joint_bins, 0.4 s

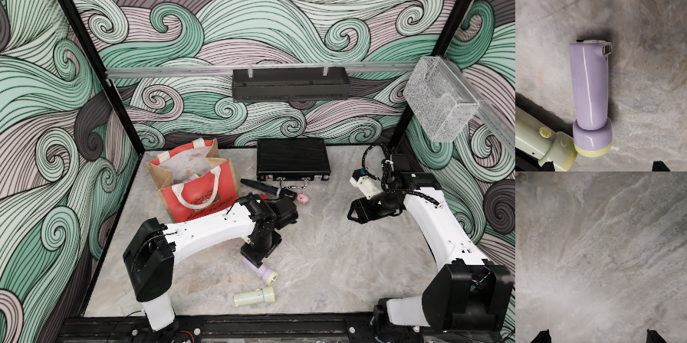R joints -3 78 68 -65 -18 -20, 279 -264 169, 28 29 -92, 37 -91 -18, 58. L joints -57 101 82 -70 -1 -106, 180 30 111, 4 -2 -100, 75 -66 4, 59. Camera -161 25 879, 66 2 -75, -1 -100 -3

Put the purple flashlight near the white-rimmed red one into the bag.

128 128 128 128 128 128 161 127 128 125 131 130 125 166
